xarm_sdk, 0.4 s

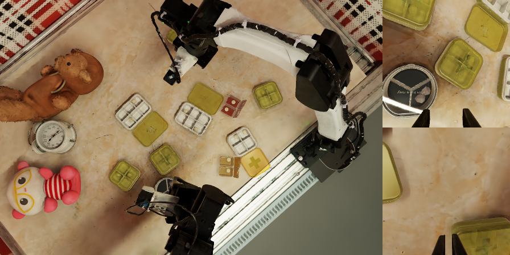R 423 -154 62, 9 12 -99, 97 21 12, 9. L 179 107 82, 55 -6 -84, 45 -82 35, 31. Camera 218 17 862, 7 -5 -100, -65 -76 0
right.set_servo_cartesian([423.5, -153.9, 62.3, 173.3, -5.4, 102.8])
right.set_gripper_position(83)
left.set_servo_cartesian([179.4, 107.2, 82.2, 157.0, -24.8, 39.0])
left.set_gripper_position(276)

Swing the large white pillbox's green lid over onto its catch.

right.set_servo_cartesian([397.0, -139.8, 68.6, 174.6, -12.0, 104.5])
right.set_gripper_position(150)
left.set_servo_cartesian([140.2, 68.9, 82.7, 156.2, -37.7, 24.1])
left.set_gripper_position(399)
